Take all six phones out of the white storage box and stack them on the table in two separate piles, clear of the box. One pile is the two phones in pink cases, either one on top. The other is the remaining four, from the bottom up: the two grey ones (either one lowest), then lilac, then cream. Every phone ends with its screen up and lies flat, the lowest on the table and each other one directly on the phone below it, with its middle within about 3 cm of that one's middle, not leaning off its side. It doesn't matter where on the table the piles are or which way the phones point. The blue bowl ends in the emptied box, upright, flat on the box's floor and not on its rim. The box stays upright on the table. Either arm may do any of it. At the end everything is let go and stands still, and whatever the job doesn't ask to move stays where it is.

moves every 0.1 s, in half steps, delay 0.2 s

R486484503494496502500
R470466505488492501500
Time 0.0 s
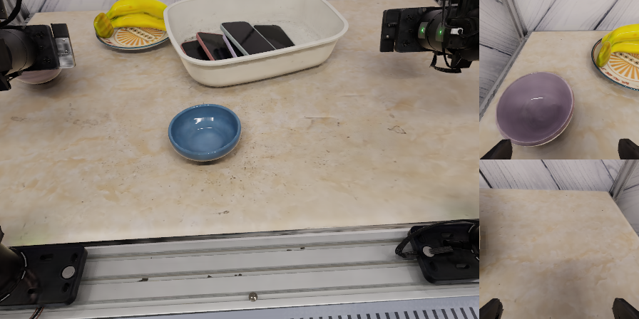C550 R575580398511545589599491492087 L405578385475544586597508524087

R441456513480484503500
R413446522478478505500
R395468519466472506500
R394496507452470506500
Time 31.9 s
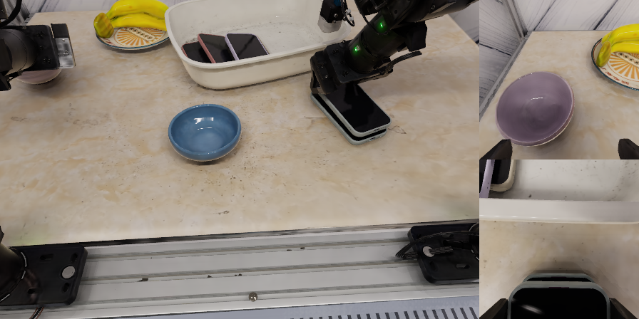C550 R539597379480586547592500539075 L405579385475544586597508524087

R500520502
R500522502
R500526500
R502528496498500500514
R504530492496500498512
R505530488494500498510
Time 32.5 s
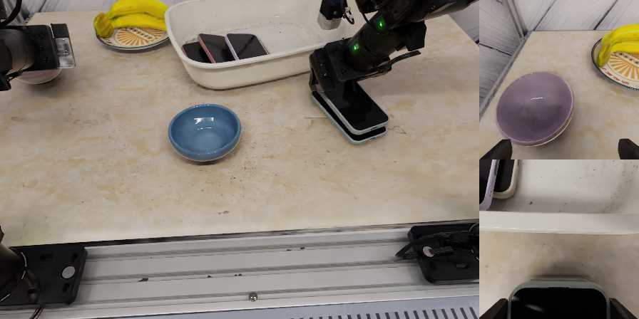C550 R538596380479585549592500539076 L405579385475544586597508524087

R505534484492500496500
R507536482492500496500
R507536482492500496500
R518524457478500493500
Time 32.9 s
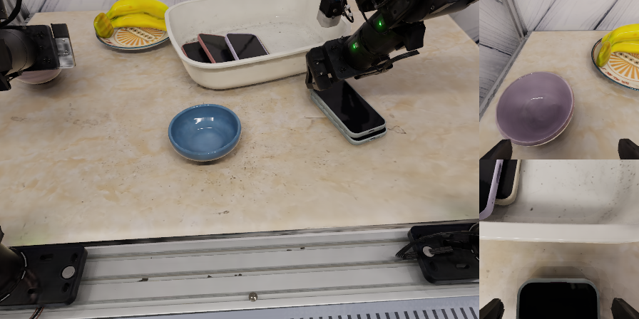C550 R538596381479584550592500539085 L405579385475544586597508524087

R527506435469500488500
R515454449466502492500
R495404474470504497500
R453378522478506505500
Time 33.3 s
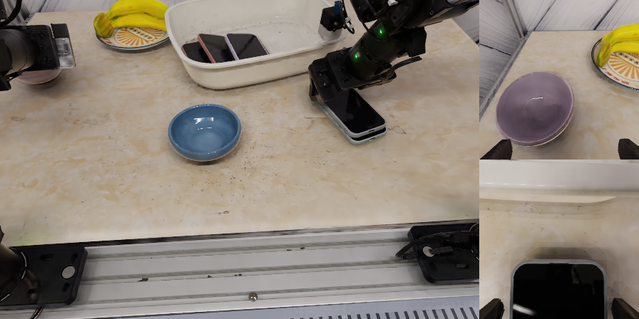C550 R541599374483590539592500539085 L405579385475544586597508524087

R428388539478508507500
R404434539472508507500
R396478535464508504500
R394508541464510504500
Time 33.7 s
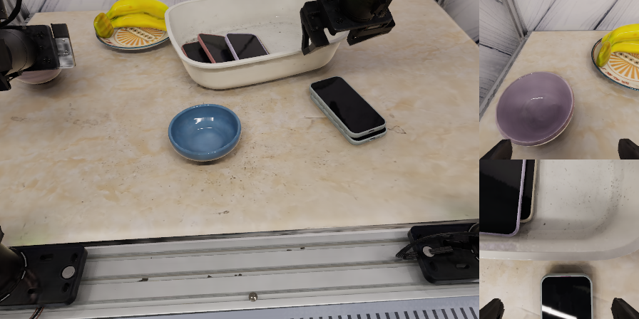C550 R530577387480590539593505536085 L405579385475544586597508524087

R391514551468512506500
R395538561477510511500
R401560565485508513500
R438554533490506509500
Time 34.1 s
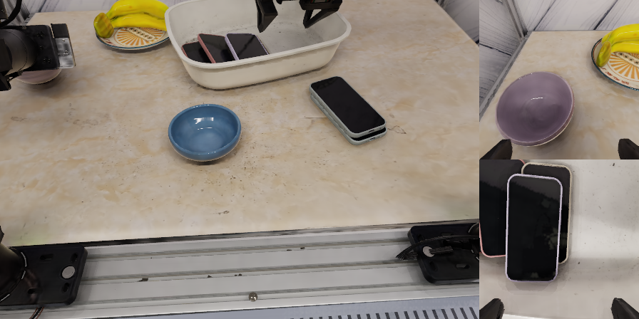C550 R509580402477593530594513531085 L405579385475544586597508524087

R466532508492504506500
R482500495496502504500
R484486497
R486486497
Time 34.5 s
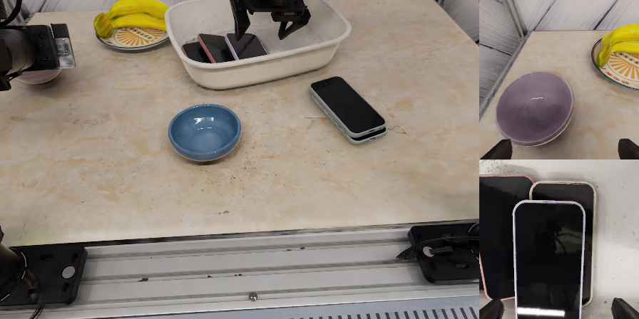C550 R505587405477594527595515528085 L405579385475544586597508524087

R486490495
R490494494
R494498492
R500500494
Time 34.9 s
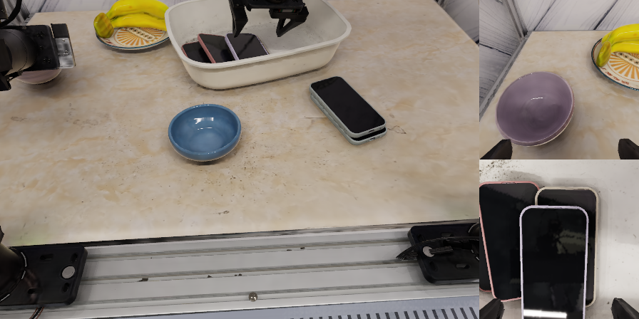C550 R503585405476593527594517528085 L405579385475544586597508524087

hold
hold
hold
hold
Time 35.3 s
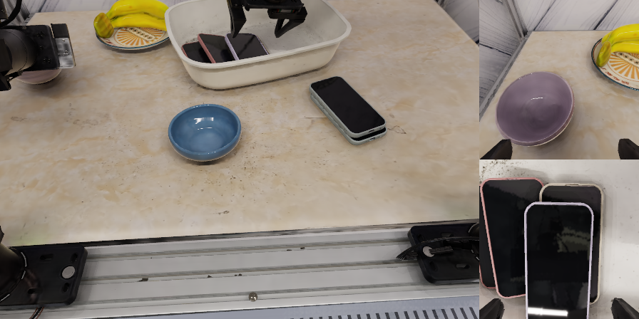C550 R503585404476593526594517528085 L405579385475544586597508524087

hold
R489516515502500502500
R479532529504502502500
R474544533506502504500
R475554529
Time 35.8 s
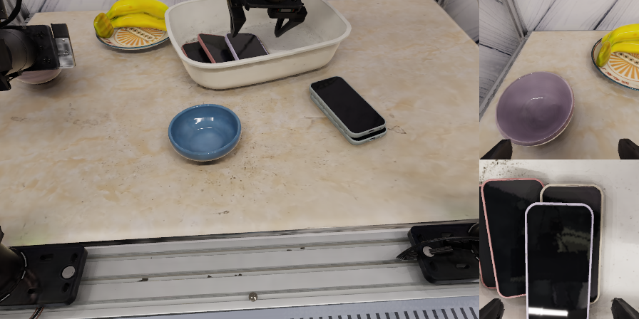C550 R502586406475593527594517528085 L405579385475544586597508524087

R481552517
R483546511
R488534505
R494532502
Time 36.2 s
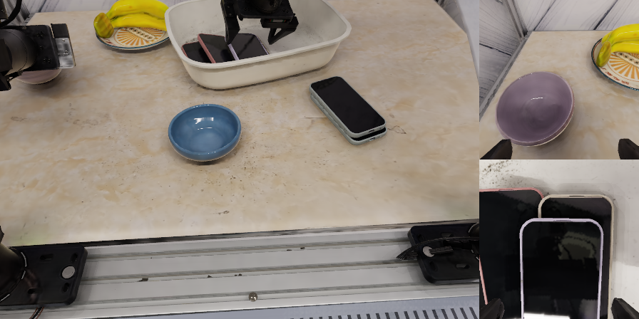C550 R500592408474593528594518528085 L405579385475544586597508524087

R505536488494500496500
R513538477488500491500
R511534477488500491500
R511534481490500492500
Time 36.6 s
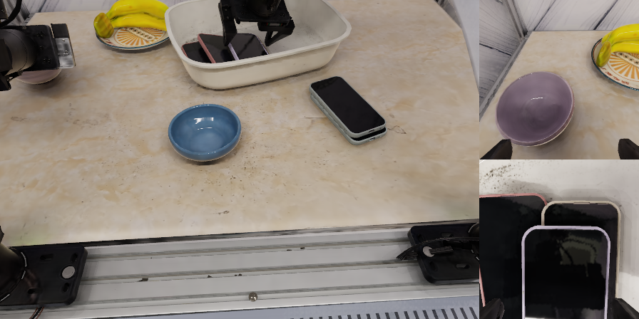C550 R499593409474592528594518528085 L405579385475544586597508524087

R509530484492500494500
R507528488494500494500
R507528488494500496500
R504528490494500496500
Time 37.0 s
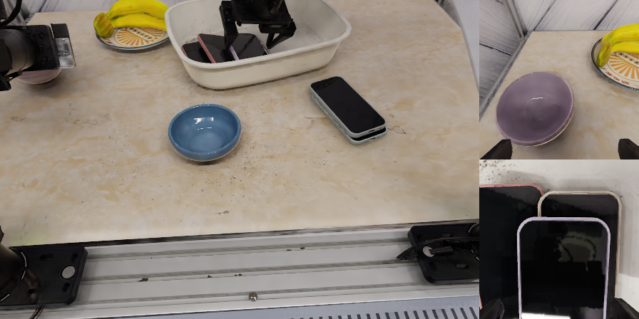C550 R500594408475593527594518528085 L405579385475544586597508524087

R504526490496500496500
R504520490
R504512494
hold
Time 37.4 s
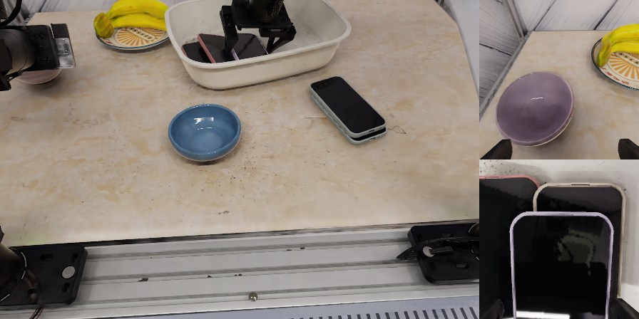C550 R500597406476594524595517527085 L405579385475544586597508524087

R500496506
R500496506
R500496504
R502498502
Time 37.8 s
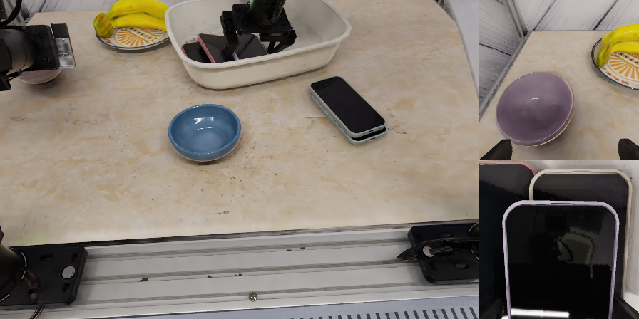C550 R500598406476594524595517528085 L405579385475544586597508524087

R502498502
hold
R502496502
R502496502
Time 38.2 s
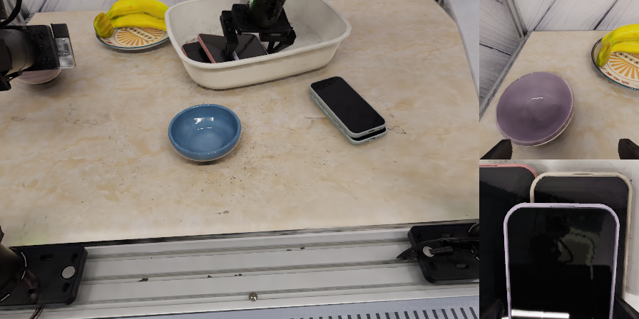C550 R500598406476594524595517528085 L405579385475544586597508524087

hold
R502498502500502500475
R502496502500502500475
R500496502500500500485
R498496500500500500486
R498496500500500500486
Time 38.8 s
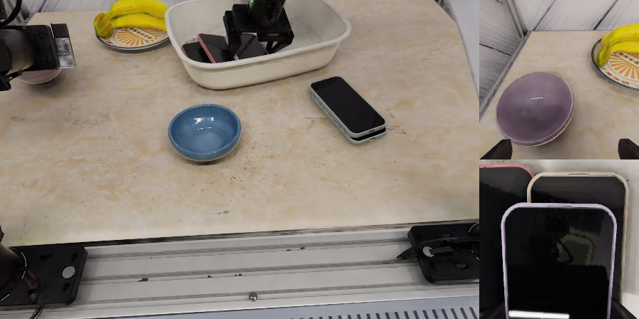C550 R500598406477594525595516527075 L405579385475544586597508524087

R498496500500500502486
R500472502
R504446502500500500490
R504402502502498498490
R498362506506496498490
R510342494508494496490
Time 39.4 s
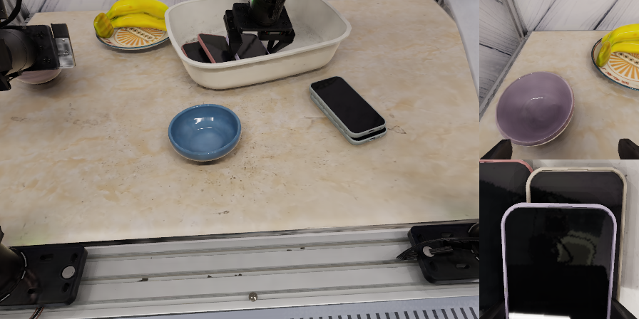C550 R501595405478595522595515527075 L405579385475544586597508524087

R529338477508494494490
R554366457516492495490
R568378451526492501490
R587406434528492501490
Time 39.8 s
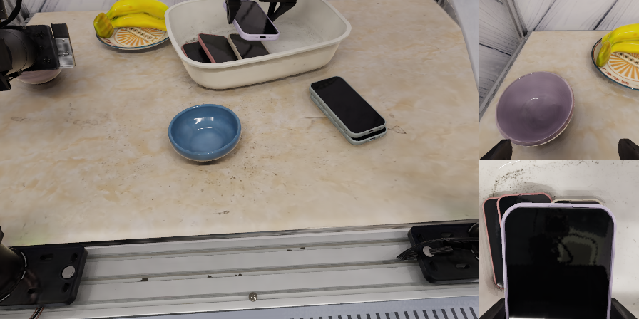C550 R502576405479595524595514529075 L405579385475544586597508524087

R595430433526492501490
R601454433524494499490
R603468431522494497490
R599472431522492497490
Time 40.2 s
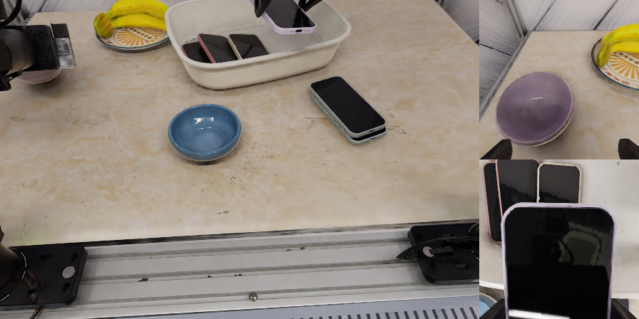C550 R518569389480594528594510532075 L405579385475544586597508524087

R597472433522492497490
R587486448526492499490
R578506458528492499490
R549542484526492499490
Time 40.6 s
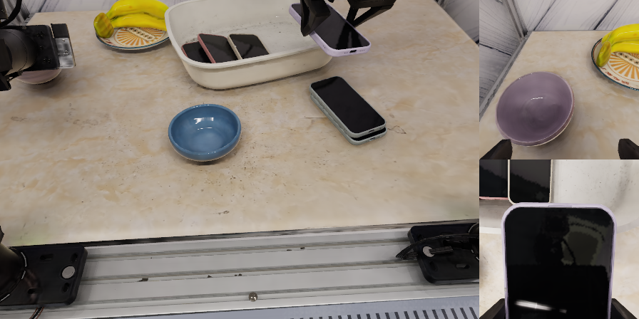C550 R537569373483593531594506534075 L405579385475544586597508524087

R524564507524492499490
R501572528522492499490
R494570536520494501490
R492556536518496501490
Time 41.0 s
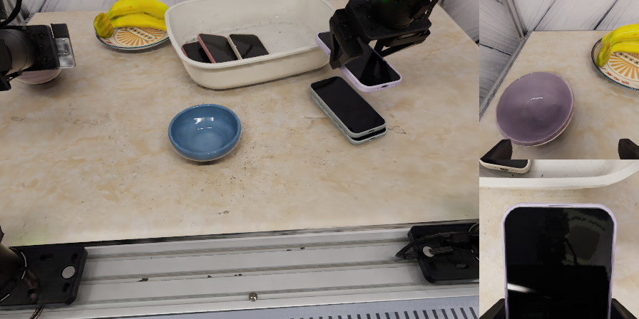C550 R542581367484593533593503537075 L405579385475544586597508524087

R495546530516496503490
R497530524514498503490
R497520520512498503490
R506516502502498498490
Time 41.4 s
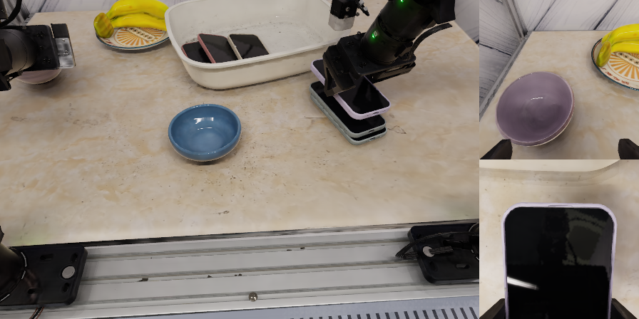C550 R542592368485593533592501538075 L405579385475544586597508524087

R513516485494498494490
R513510485494498496490
R513508487496498496490
R508506492
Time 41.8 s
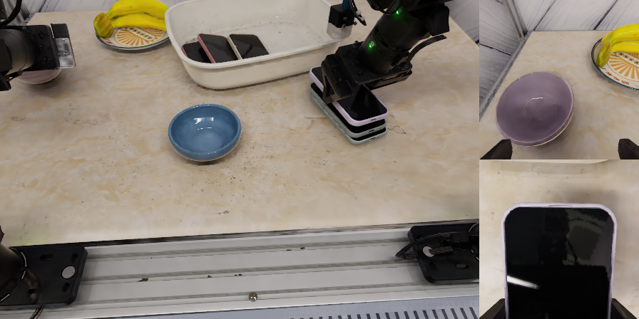C550 R543594367485594532592501538075 L405579385475544586597508524087

R506502498
R506500500
R506500500
R506500500
